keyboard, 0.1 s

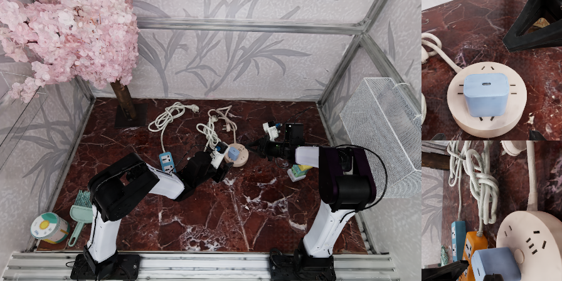R 167 767 509, -81 44 39, 49 87 5, 0. L 72 778 454, 64 39 66, 72 -1 -69, 58. Camera 854, 2 82 57, 100 -2 0

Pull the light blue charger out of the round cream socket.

R> a1 r1
